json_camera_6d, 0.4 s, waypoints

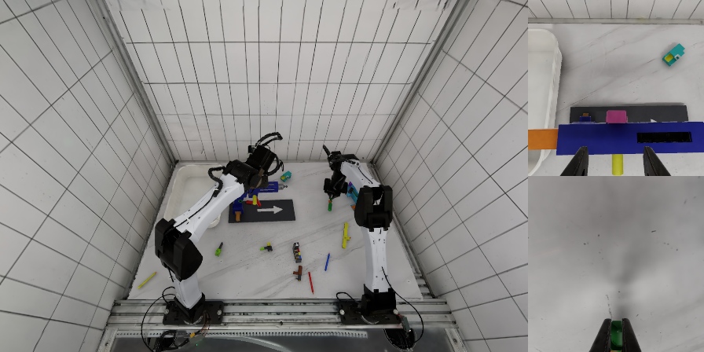R 327 100 1034, 2 66 75, 96 20 -20, 8. L -39 10 819, -3 1 100, 100 -3 3, 38. Camera 893, 0 -65 -76
{"right": {"position": [0.327, 0.100, 1.034], "rotation": [0.283, -0.726, 0.627, 0.959, 0.203, -0.198], "gripper": 0.008}, "left": {"position": [-0.039, 0.010, 0.819], "rotation": [-0.028, -1.000, 0.008, 0.999, -0.028, 0.028], "gripper": 0.038}}

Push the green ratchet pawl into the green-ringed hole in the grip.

{"right": {"position": [0.325, 0.094, 1.028], "rotation": [0.279, -0.738, 0.614, 0.960, 0.210, -0.185], "gripper": 0.000}, "left": {"position": [-0.043, 0.011, 0.819], "rotation": [-0.030, -0.999, 0.011, 0.999, -0.030, 0.031], "gripper": 0.038}}
